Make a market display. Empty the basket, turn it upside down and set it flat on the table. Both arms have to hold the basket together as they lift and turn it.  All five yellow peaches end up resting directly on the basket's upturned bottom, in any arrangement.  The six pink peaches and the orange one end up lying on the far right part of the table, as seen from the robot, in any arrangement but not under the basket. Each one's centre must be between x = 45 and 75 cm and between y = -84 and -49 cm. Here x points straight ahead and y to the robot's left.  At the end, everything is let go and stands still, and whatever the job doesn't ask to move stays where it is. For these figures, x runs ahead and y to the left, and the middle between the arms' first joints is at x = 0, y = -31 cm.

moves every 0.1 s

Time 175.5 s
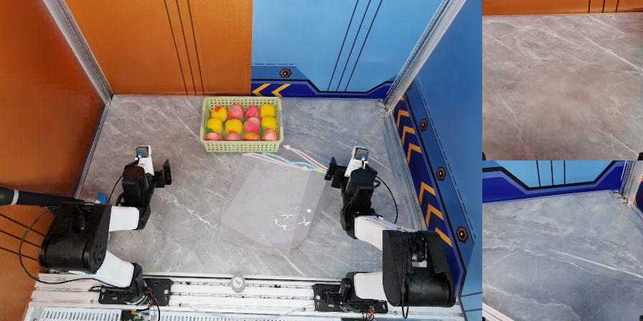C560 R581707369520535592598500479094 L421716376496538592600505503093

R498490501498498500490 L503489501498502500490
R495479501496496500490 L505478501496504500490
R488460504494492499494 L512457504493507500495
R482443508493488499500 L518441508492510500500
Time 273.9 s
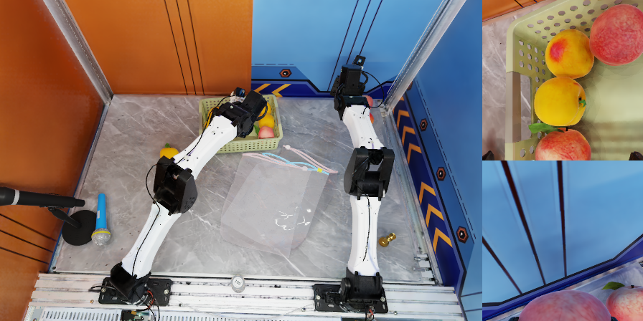C560 R596702449535548580591501459052 L480706409464570562589546501082

R507549507493498502500
R503549505493497502500
R500545504494498503500
R499540505496498503500
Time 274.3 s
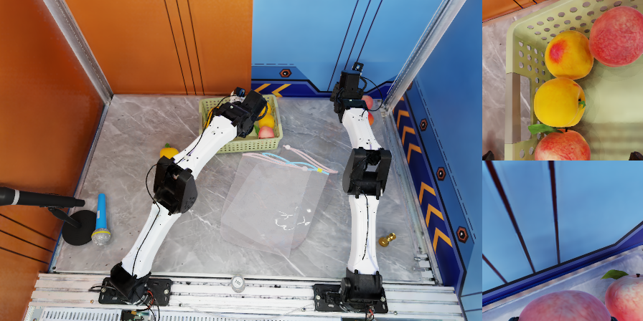C560 R597710450535552578591499459052 L480706409464570562589545501082

R499540504496498503500
R499538504496498503500
R500536504497498503500
R500535504497498503500
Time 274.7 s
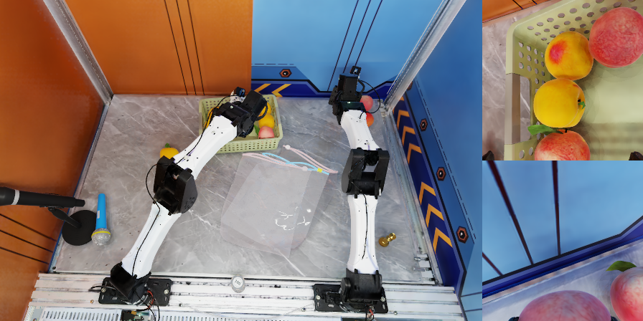C560 R597716450534555576592498460052 L480706409464570562589545501082

R500533503497499503500
R500532503497499503500
R500532503498499502500
R500531503498499502500
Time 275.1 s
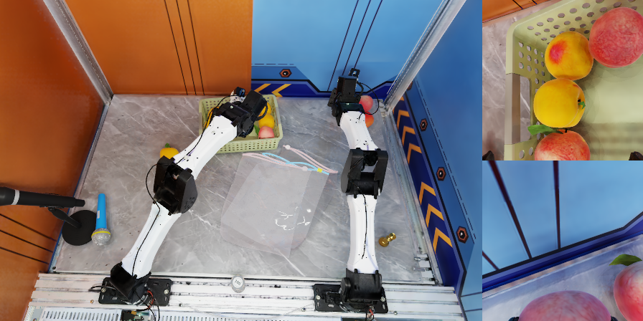C560 R597719450534556576592498460052 L480706409464570562589545501082

R500530503498499502500
R500531503498499503500
R500530503498499503500
R500527504498499503500
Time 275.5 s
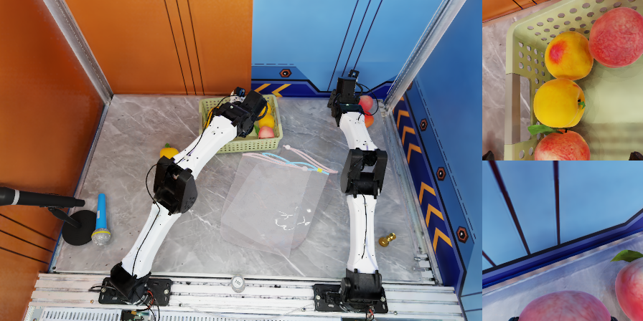C560 R597721450534557575592497460052 L480706409464570562589545501082

R500524504
R500523504
R500523502
R500522501
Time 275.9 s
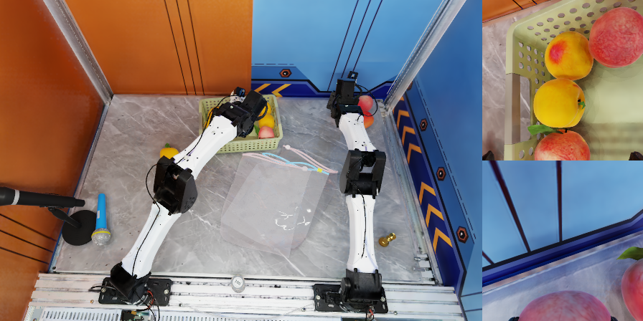C560 R597724450533558575592498461052 L480706409464570562589545501082

R501514501
R500504502
R500496502
R500497501
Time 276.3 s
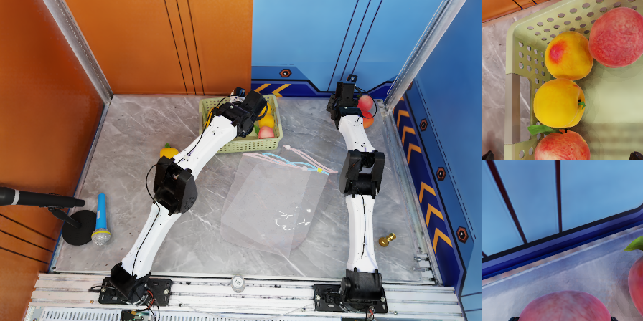C560 R597727450532559574592499461052 L480706409464570562589545501082

R500498501
hold
hold
hold
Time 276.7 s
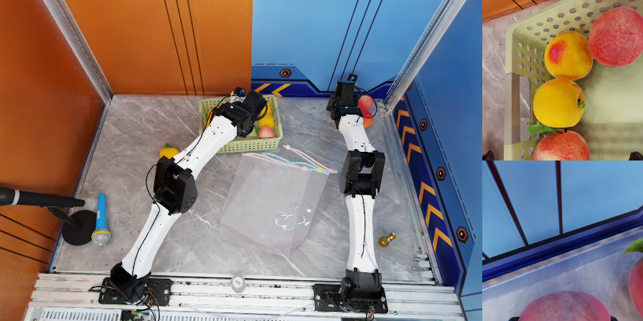C560 R597726451532558575592499461052 L480706409464570562589545501082

hold
hold
R500500500500500499517 L495509507500500500492
R500500500500500499517 L490517515500499501492
R500500500500500499512 L485525522500499501494
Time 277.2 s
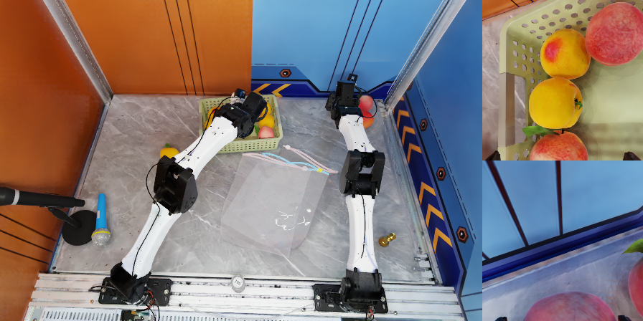C560 R597726451532558575592499461067 L480708410464570562589546500075

L481530529
L482523525
R499492495 L484522524
R497484491 L488523523501500501500
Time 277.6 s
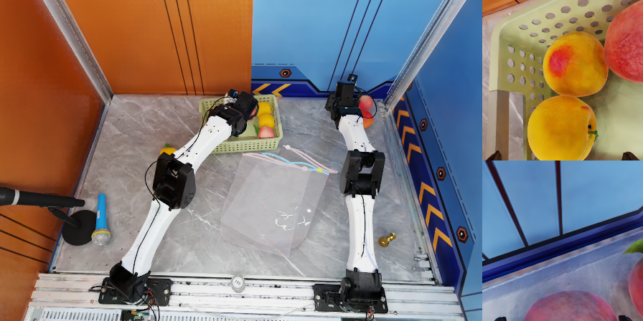C560 R597728450532559574592499461068 L474716417462570561589546502073

R496474488 L491526520
R495451490504500499500 L492529517
R496426497509500499500 L491524513
R498418500511500499500 L492518512
